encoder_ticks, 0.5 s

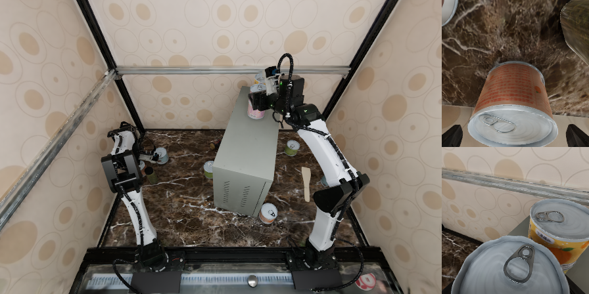R joints 22 109 128 -35 1 -1, 512 -97 449, 89 36 -28, 37 -93 0, 74. L joints 21 131 114 -68 -9 105, 428 496 71, 1 18 -98, -99 -11 -3, 92. Camera -127 69 872, 65 -2 -76, -1 -100 1
2295,3285,3506,1648,2059,2042,74,2288,3542,3345,1276,1949,3241,92

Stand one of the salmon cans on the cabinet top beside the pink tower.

2294,3279,3505,1647,2059,2037,61,2287,3592,3378,1265,1946,3245,92
